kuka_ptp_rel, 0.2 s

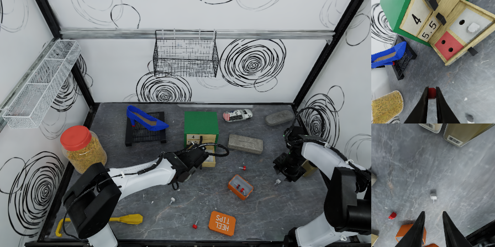R joints -7 91 58 -54 3 48, 274 -344 70, 5 -7 -100, -81 -59 0, 34. L joints -50 96 61 -31 -33 5, 312 77 110, 64 8 -76, -55 -64 -53, 15. Camera -117 58 861, 64 -1 -76, 0 -100 1

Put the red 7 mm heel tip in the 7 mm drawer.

R: GRIP(34.1)
L: PTP_REL {A1 -1.43, A2 0.98, A3 -4.38, A4 14.26, A5 -4.09, A6 -7.62}
L: GRIP(0.0)
